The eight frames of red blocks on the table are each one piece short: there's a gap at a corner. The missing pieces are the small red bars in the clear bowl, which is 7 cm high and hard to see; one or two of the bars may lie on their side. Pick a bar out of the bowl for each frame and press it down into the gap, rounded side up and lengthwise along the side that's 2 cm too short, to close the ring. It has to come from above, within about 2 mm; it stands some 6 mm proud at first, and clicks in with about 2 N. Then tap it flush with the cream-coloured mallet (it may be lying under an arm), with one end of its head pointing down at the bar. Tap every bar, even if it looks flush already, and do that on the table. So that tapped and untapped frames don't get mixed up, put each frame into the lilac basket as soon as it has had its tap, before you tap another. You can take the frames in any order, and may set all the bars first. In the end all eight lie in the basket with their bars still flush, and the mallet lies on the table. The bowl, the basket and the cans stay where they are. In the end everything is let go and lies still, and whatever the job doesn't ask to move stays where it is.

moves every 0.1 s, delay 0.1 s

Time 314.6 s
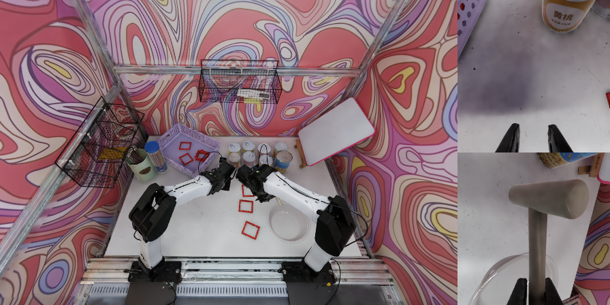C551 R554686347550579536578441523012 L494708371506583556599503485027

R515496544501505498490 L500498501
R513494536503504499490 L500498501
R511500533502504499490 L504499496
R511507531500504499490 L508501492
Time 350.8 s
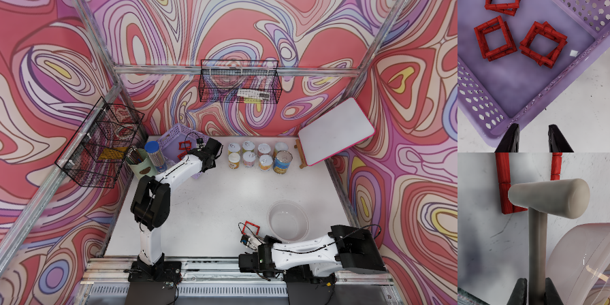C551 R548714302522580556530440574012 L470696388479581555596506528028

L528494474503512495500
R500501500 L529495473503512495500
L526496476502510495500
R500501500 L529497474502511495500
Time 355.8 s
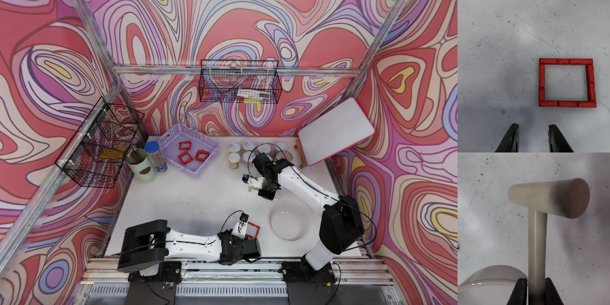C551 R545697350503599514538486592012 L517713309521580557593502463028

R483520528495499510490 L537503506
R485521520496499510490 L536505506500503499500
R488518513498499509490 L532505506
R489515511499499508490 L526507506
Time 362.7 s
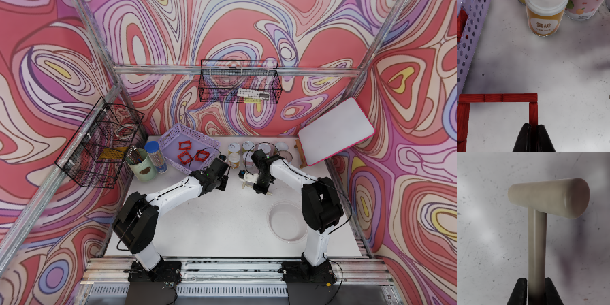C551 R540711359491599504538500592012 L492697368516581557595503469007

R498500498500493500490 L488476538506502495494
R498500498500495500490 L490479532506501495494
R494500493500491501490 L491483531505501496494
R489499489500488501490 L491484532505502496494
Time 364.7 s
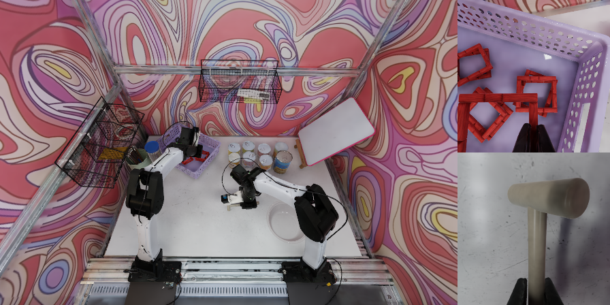C551 R522712340492600499487500599012 L460697412512576563598501480007

R489497481499487503490 L485491541507501497494
R491497483499490503490 L487491532506500497494
R492499485499490503490 L486494531506500498494
R495502488499491502490 L488497530505501498494
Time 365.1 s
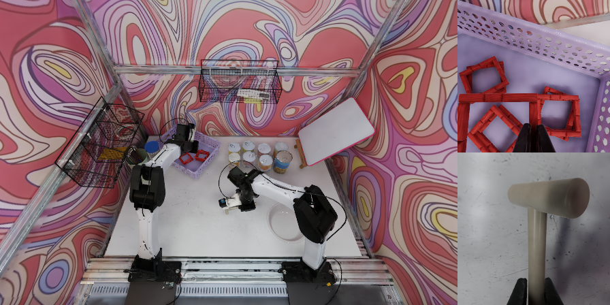C551 R519712338491600498478500598012 L453699421511575565598500482007

R496504488499490502490 L486499538506502498494
R496504489499492502490 L488497529505502498494
R497509489498494502490 L487503525504502498494
R497512490498496502490 L489505524503502498494
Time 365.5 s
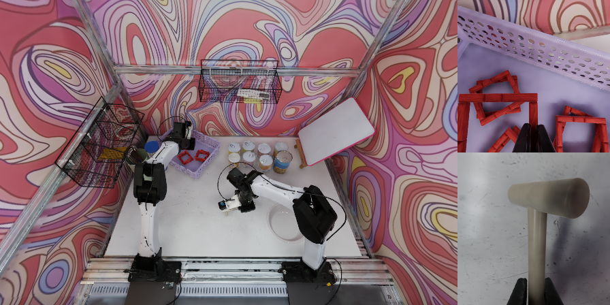C551 R519713337491600499471499596012 L447703430511574567599500483007

R498515489498497501490 L491506527504503498494
R498513490498498501490 L494504520503503498494
R498513490498498501490 L496505513503503499494
R498513491497498501490 L499502512503503499494
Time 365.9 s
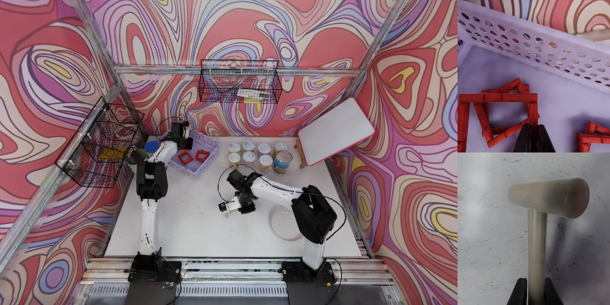C551 R519715337490600499470498595012 L443709436511574567599500483007

R498513491497498501490 L501500513504503498494
R498513490497498501490 L501499514505502498494
R499511490497498500490 L500498513505502498494
R499510490497499500490 L500495513506502498494
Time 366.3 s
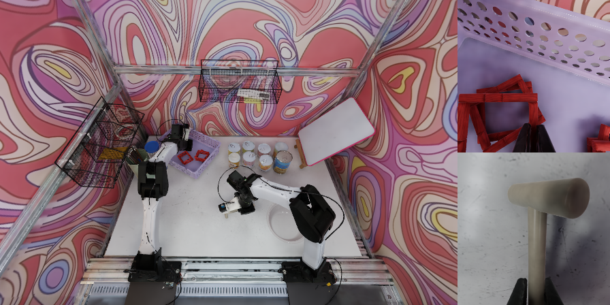C551 R518718337490599499470498595012 L442714436512575565598500483007

R499509490497499500490 L501493513506502498494
R499509490497499501490 L502492512506502498494
R500509489497499501490 L503495511506502499494
R500509489497499500490 L503496510505502499494
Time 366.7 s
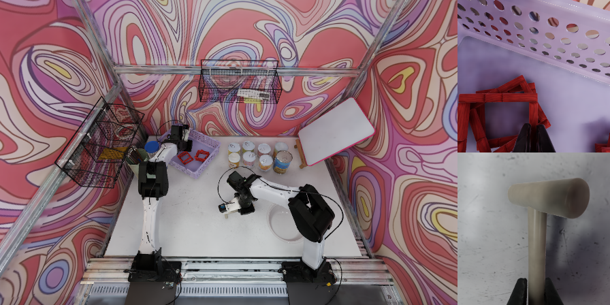C551 R518719337490599499470498595012 L442716438512574566598500482007

R500508489497499500490 L503495509505501499494
R499507489497499500490 L503493508505501498494
R500506489497499500490 L503491508505501498494
R500506489497499500490 L503492507504501498494
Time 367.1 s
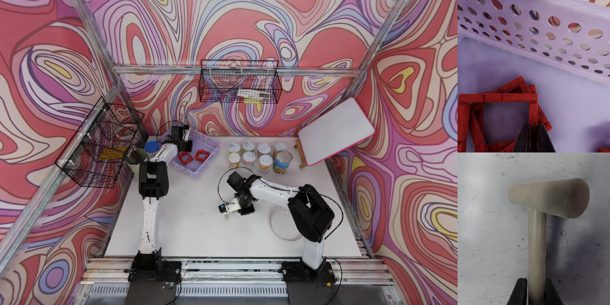C551 R518719337490599499470498595012 L442717438512574566598500482007

R500506489497499500490 L503493506504501499494
R499505491497499500490 L502494505503501499494
R499502494 L502495504
R500501497 L502496503
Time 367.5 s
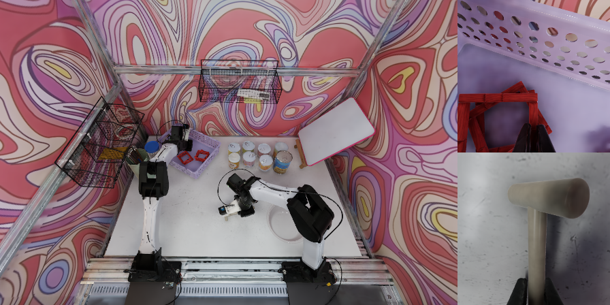C551 R518721335490599498469499595012 L442716439513572568598500482007

L501497502
L501498502
L500497502
L500497501
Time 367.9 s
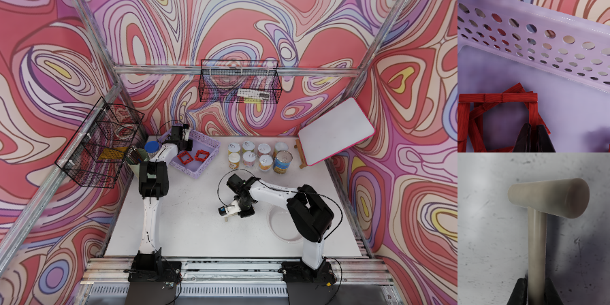C551 R518721334489599497468500595012 L442716440513572568598500481007

L500498501
hold
hold
hold
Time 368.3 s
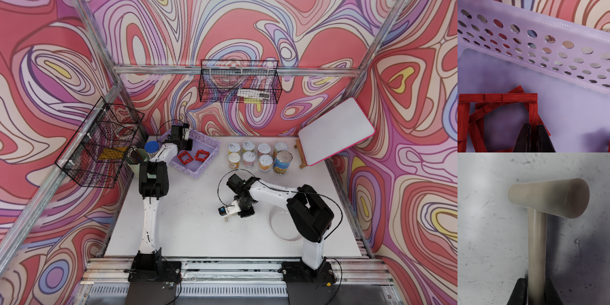C551 R518721334489599497468500595012 L442715440513571569598500481007

hold
hold
R500500501500500500514 L500501499499500500516
R500500500500500500513 L500501499500500500516
R500499500500500500511 L500501499499500500513
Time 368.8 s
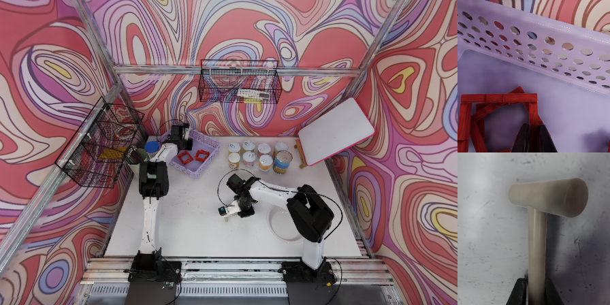C551 R518721334489599497468500595019 L442715440513571569598500481015

L500501498
L500501498
hold
L500498498
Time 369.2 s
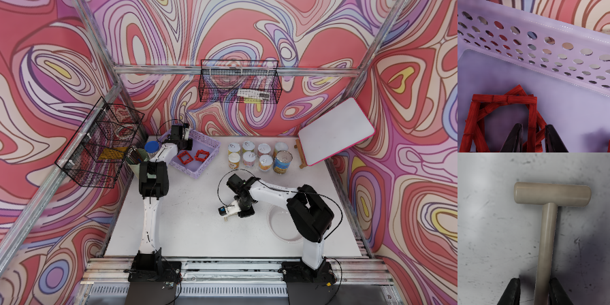C551 R518721334489599497468500595024 L442715440513571569598500481021

L500495498
R500496500500500500513 L500489497
R501491501500500500513 L500483496
R502484501500500500507 L499474493
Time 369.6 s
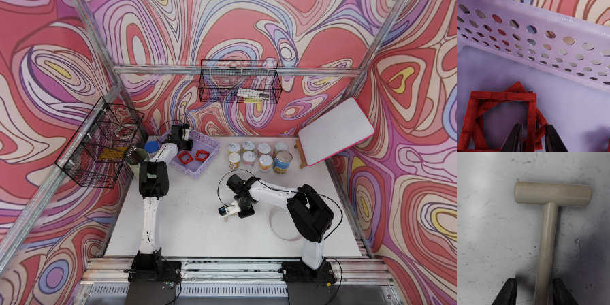C551 R518721334490599496468500595033 L442716439513573568598499481021

R502476502 L499464491
R500468503 L499452486503500500506
R499463503503500502500 L499441481504500500506
R500461503503500502500 L498436479505500500500
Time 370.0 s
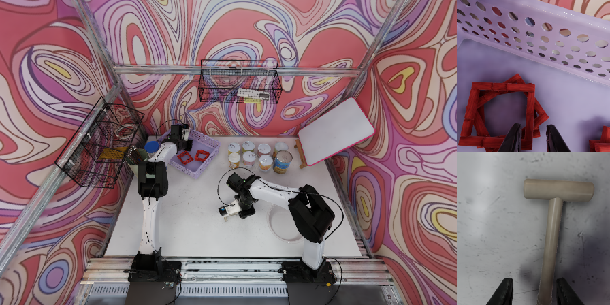C551 R519717333491599495469502595037 L442713436513574566598499481025

R501462502502500502500 L498437477504500500500
R502464502 L498444475503500500500
R503465501 L497450473
R503464501 L497454470
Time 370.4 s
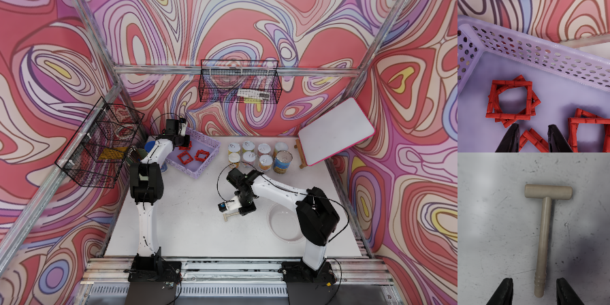C551 R519709334490599495469501595037 L442697431514572568598499481027

R503463501 L497454470
R503471501 L497464477
R503479501 L497474485
R504486501 L497485490
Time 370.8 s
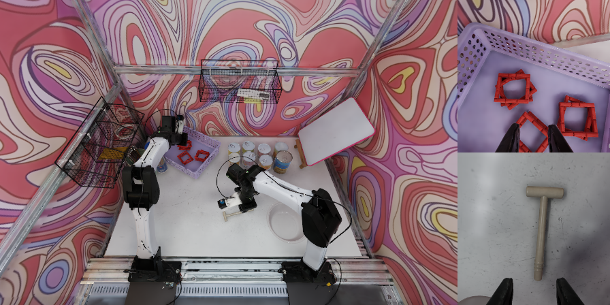C551 R519702334490599495469502595037 L442687425514572568598499481027

R502488502 L497491492
R501488504503499502500 L498490493
R500488504503499502500 L498487495
R500489504503499502500 L499486497
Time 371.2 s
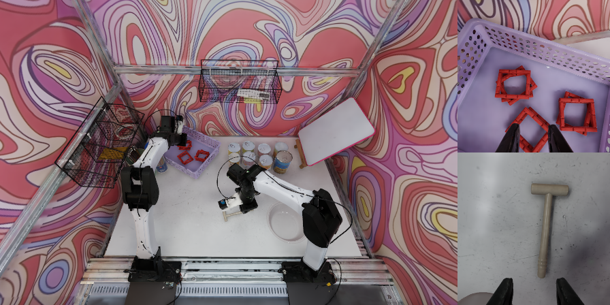C551 R519701333491599494468503595037 L441687423513573567598499482027

R500492504502500502500 L500490499
R500497502 L500497500
L500503501
L500504501
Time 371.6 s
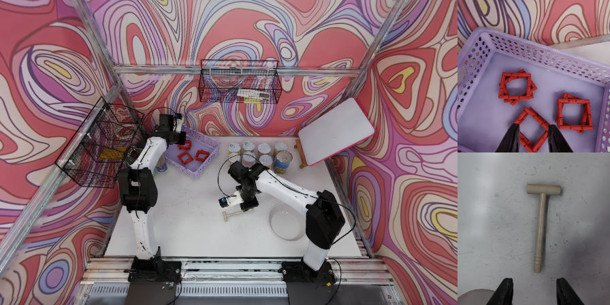C551 R519698334489599496468500595037 L441683422513571569598500481027

L500503501
L500503501
L500503501
L500503501
L500502501
L500502502
L500501502
L500501502
L500501502
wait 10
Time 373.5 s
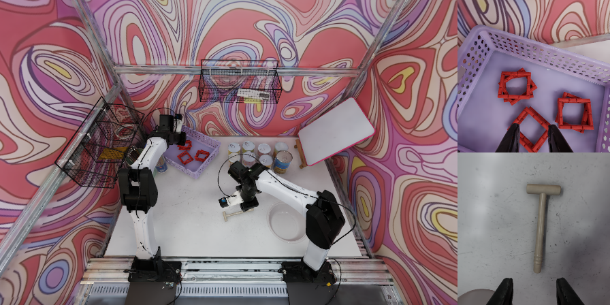C551 R519698334489599496468500595037 L441684422513572569598500481027

hold
hold
hold
hold
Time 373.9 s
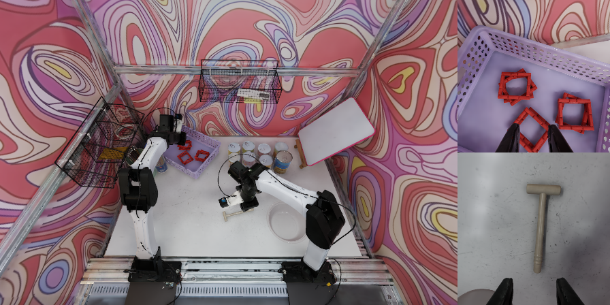C551 R519698334489599496468500595037 L441684423513571569598500481027

hold
hold
hold
hold
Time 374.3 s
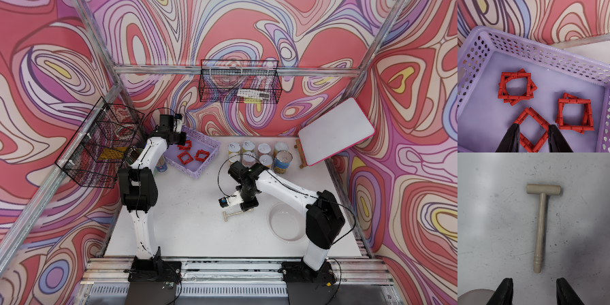C551 R519698334489599496468500595037 L441684423513571569598500481027

done
